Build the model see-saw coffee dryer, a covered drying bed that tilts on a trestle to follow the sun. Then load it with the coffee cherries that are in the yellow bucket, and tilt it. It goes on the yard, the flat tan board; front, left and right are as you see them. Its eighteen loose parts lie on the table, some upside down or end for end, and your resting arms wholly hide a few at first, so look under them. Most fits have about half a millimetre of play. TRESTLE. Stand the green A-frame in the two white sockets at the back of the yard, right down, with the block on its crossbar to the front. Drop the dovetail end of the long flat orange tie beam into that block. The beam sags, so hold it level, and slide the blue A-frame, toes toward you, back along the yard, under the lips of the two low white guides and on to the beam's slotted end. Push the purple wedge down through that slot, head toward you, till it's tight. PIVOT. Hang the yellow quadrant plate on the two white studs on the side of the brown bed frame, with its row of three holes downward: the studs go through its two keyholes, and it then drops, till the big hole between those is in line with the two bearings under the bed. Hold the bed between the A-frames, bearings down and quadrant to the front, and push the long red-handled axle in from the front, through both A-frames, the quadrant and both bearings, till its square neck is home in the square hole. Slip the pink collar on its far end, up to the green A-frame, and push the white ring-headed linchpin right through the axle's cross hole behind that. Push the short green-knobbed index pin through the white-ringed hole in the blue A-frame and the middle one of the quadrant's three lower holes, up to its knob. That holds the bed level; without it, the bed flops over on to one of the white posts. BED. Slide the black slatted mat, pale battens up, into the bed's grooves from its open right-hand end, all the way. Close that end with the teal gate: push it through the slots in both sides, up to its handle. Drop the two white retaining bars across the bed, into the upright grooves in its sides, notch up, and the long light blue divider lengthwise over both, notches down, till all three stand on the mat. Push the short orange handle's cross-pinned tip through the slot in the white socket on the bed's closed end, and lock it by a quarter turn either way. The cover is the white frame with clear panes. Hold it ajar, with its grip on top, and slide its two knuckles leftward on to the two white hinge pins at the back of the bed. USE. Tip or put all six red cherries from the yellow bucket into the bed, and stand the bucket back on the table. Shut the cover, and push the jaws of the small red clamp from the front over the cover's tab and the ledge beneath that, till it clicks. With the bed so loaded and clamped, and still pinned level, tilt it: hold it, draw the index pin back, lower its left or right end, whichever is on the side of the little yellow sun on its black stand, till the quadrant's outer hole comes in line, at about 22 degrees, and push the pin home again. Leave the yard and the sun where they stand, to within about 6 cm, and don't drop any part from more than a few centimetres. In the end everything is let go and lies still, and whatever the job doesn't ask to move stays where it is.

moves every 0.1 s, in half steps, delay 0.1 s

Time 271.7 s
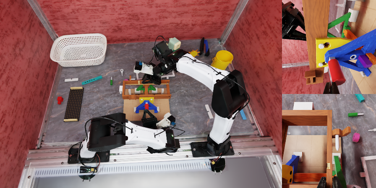C560 R494672368435576499498499600007 L497676332478523595508597478000

L500512500498498528500
L500512500499498518500
L500514500497498512500
L500514500497498510500
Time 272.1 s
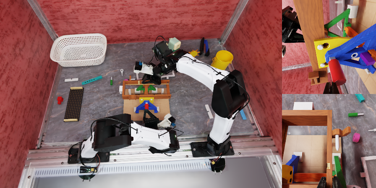C560 R494672368435576499498499600007 L497676332476520595498598479000

L500514500498498508500
L500514500498498508500
L500514498498498506500
L500514498
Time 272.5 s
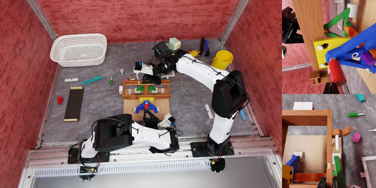C560 R494672368435576499498499600007 L497676332476519595495598479000

L500514498
L498514498
L498512498
L498512498
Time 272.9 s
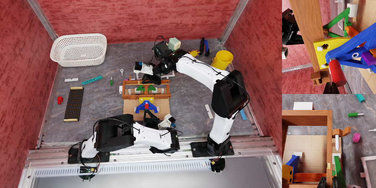C560 R494672368435576499498499600007 L498676332476518595493598479000

L498512498
L500510494
R502500504 L501510490
L501510488
L499510486
L497510484
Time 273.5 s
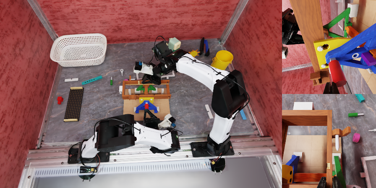C560 R494672368435576499498499600007 L498676332475518595494598480000

L497510482
L499514480
L499518480
L497520484
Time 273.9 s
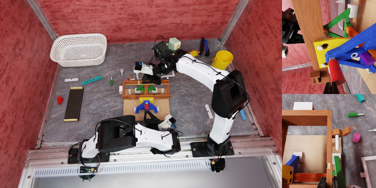C560 R494672368435576499498499600007 L498677331475519595495598479000

L501508490
L502498492
L504496492502506500500
L506498492502506502500
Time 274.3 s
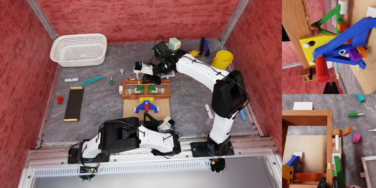C560 R494672368435576499498499600007 L497681330472521594496597477000

L506498492504506502500
L504496500504506504500
L502492504504506502500
L502486504502506502500
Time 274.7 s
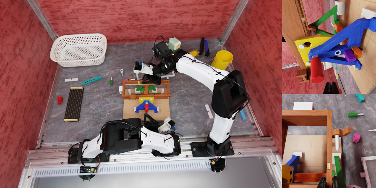C560 R494672368435576499498499600007 L497683329472521594496597476000

L502484504502506502500
L502480502504506504500
L500478502504506504500
L500478502504506504500
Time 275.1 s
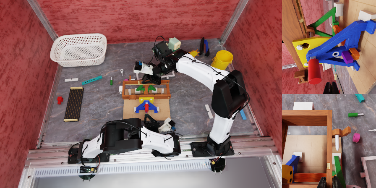C560 R494672368435576499498499600007 L498684329473522594497597476000

L500478502504506504500
L500478502504506504500
L502478502504506502500
L502478500
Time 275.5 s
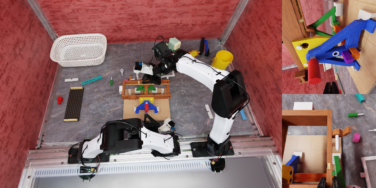C560 R494672368435576499498499600007 L498684329473521594495597476000

L502482500
L500490500
hold
hold
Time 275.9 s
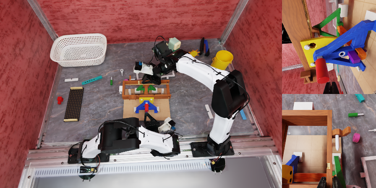C560 R494672368435576499498499600007 L498681330475520595495597478000

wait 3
L500500502
L500500504
L500498506
L502496506
L501496510
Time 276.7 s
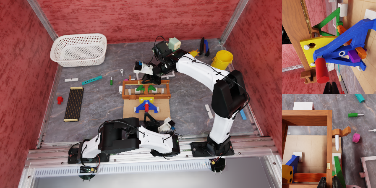C560 R494672368435576499498499600007 L498681330475520595493597478000

L501498512
L503500512
L503500510500500494500
L505502510500500494500
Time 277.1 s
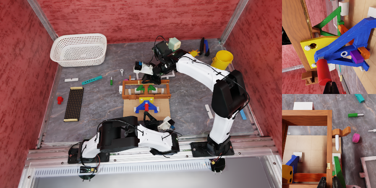C560 R494671368435576499498499600007 L497680331474520595491597477000

L503500510500500492500
L505502512500500492500
L503502512502500492500
L505502512502500494500
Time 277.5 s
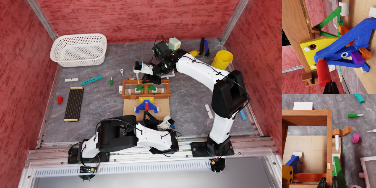C560 R494671368435576500498498600007 L497680332474520595491597477000

L505502512502500494500
L505500512502500494500
L505500510502500492500
L506500506502500492500
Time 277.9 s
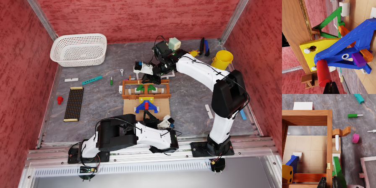C560 R494671369435576500498498600007 L497680333474520595491597477000

L506500506500500492500
L504500504500500492500
L504500504502498492500
L504500504502498494500
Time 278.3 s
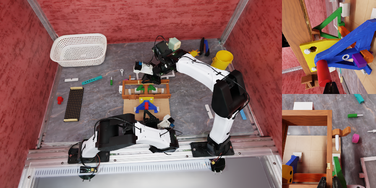C560 R494671369435576500498498600007 L497680333475520595492597477000

L504502504
L504502502
L504502502
L504502502
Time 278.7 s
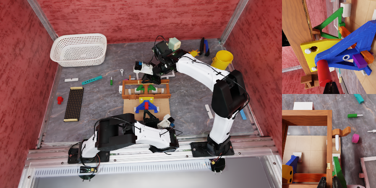C560 R494671369435576500498498600007 L497680333475520595493597477000

L504502502
hold
L500500500500500500500
L500500500
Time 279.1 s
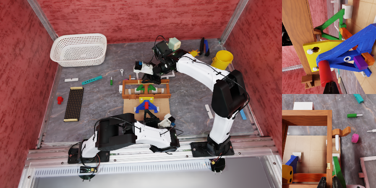C560 R494671369435576500498498600007 L498680334475520595496597478000

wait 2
L500500492
R500502496 L501500486
L501500480
L500502474
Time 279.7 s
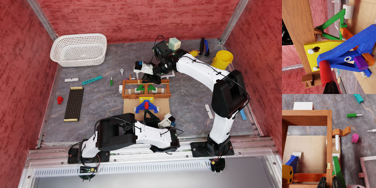C560 R494671369435576500498499600007 L498680334474520595497598479000

L500504466
L498508458496500502500
L501512450494498492500
L497518444491494481500
